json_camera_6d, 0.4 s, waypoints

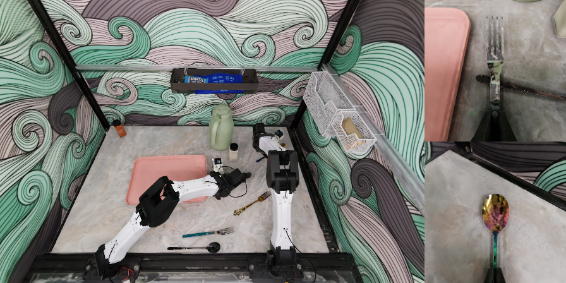R 323 60 1083, 56 26 79, 54 60 -58, 4. L 21 186 972, -13 -5 99, 99 -7 13, 11. Camera 877, 1 -65 -76
{"right": {"position": [0.323, 0.060, 1.083], "rotation": [0.628, -0.754, -0.194, 0.544, 0.603, -0.583], "gripper": 0.004}, "left": {"position": [0.021, 0.186, 0.972], "rotation": [-0.060, -0.997, -0.054, 0.989, -0.067, 0.130], "gripper": 0.011}}

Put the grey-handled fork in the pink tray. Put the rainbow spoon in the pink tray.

{"right": {"position": [0.288, 0.029, 1.015], "rotation": [0.621, -0.752, -0.220, 0.560, 0.622, -0.547], "gripper": 0.000}, "left": {"position": [0.007, 0.147, 0.927], "rotation": [-0.070, -0.995, -0.064, 0.990, -0.077, 0.117], "gripper": 0.000}}
